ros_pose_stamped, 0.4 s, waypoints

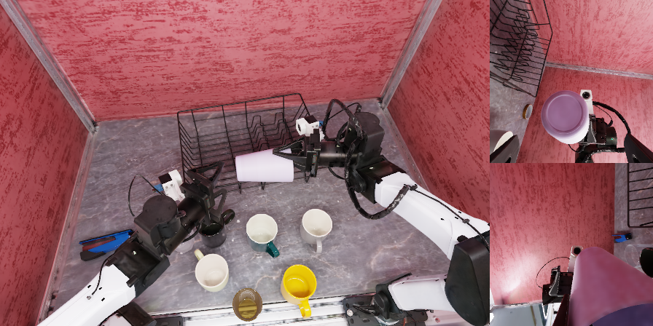R 311 -63 307, 20 98 -8, -9 -7 -99, 6. L 267 77 282, 76 -64 -13, 16 -1 99, 94. Camera -82 43 854, 56 -4 -83, -9 -100 -2
right_pose: {position: {x: 0.3112, y: -0.0626, z: 0.3071}, orientation: {x: -0.729, y: 0.099, z: -0.043, w: 0.676}}
right_gripper: {position: 0.0064}
left_pose: {position: {x: 0.2670, y: 0.0767, z: 0.2816}, orientation: {x: 0.664, y: 0.350, z: 0.248, w: 0.612}}
left_gripper: {position: 0.0944}

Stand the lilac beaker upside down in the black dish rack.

right_pose: {position: {x: 0.3139, y: -0.0629, z: 0.3185}, orientation: {x: -0.718, y: 0.061, z: -0.062, w: 0.690}}
right_gripper: {position: 0.0000}
left_pose: {position: {x: 0.2671, y: 0.0768, z: 0.2814}, orientation: {x: 0.665, y: 0.350, z: 0.248, w: 0.612}}
